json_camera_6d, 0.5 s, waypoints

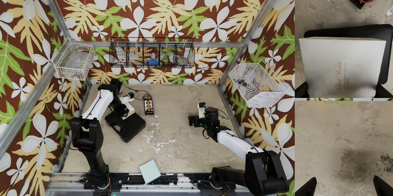R 320 126 904, -11 -17 98, 99 -5 10, 94. L -164 82 881, 14 51 85, 63 61 -47, 90. Camera 883, 0 -63 -78
{"right": {"position": [0.320, 0.126, 0.904], "rotation": [-0.032, -0.984, -0.173, 0.994, -0.049, 0.098], "gripper": 0.094}, "left": {"position": [-0.164, 0.082, 0.881], "rotation": [0.759, -0.607, 0.236, 0.635, 0.611, -0.473], "gripper": 0.090}}

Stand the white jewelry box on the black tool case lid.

{"right": {"position": [0.320, 0.126, 0.904], "rotation": [-0.032, -0.985, -0.172, 0.994, -0.049, 0.098], "gripper": 0.094}, "left": {"position": [-0.196, 0.088, 0.922], "rotation": [0.712, -0.644, 0.282, 0.690, 0.565, -0.452], "gripper": 0.088}}
